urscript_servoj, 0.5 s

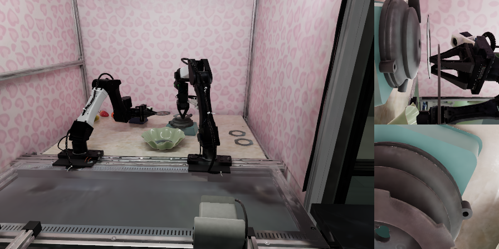R joints 24 114 97 -70 0 102, 359 -145 112, 4 2 -100, -98 -20 -4, 19. L joints -15 136 65 79 78 -98, 397 28 113, -6 -100 2, 2 2 100, 2. Camera -998 -292 536, 94 8 -33, 9 -100 0
servoj([0.4235, 1.9927, 1.6976, -1.2266, 0.0075, 1.7828]) # right
rq_move(202) # right
servoj([-0.2630, 2.3723, 1.1307, 1.3729, 1.3691, -1.7129]) # left
rq_move(250) # left

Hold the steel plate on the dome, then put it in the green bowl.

servoj([0.3522, 1.9935, 1.7290, -1.2461, -0.0315, 1.2257]) # right
rq_move(231) # right
rq_move(255) # left
